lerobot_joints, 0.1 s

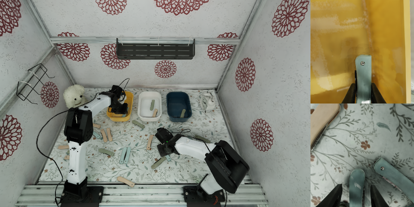R joints 42 87 42 -31 5 19, 229 -117 25, 30 12 -95, 39 -92 0, 45. L joints -15 131 104 -46 8 -8, 485 147 43, 25 -25 -94, -18 -96 21, 22. Camera -125 -53 879, 64 -1 -77, -1 -100 1
{"right_j1.pos": 41.8, "right_j2.pos": 87.1, "right_j3.pos": 42.0, "right_j4.pos": -31.0, "right_j5.pos": 5.2, "right_j6.pos": 18.9, "right_grip.pos": 47, "left_j1.pos": -14.6, "left_j2.pos": 130.8, "left_j3.pos": 104.1, "left_j4.pos": -46.2, "left_j5.pos": 7.6, "left_j6.pos": -8.0, "left_grip.pos": 23}

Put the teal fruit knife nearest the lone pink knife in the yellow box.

{"right_j1.pos": 41.8, "right_j2.pos": 89.7, "right_j3.pos": 40.2, "right_j4.pos": -26.2, "right_j5.pos": 5.0, "right_j6.pos": 18.5, "right_grip.pos": 46, "left_j1.pos": -14.6, "left_j2.pos": 132.3, "left_j3.pos": 101.5, "left_j4.pos": -39.6, "left_j5.pos": 7.8, "left_j6.pos": -7.4, "left_grip.pos": 0}
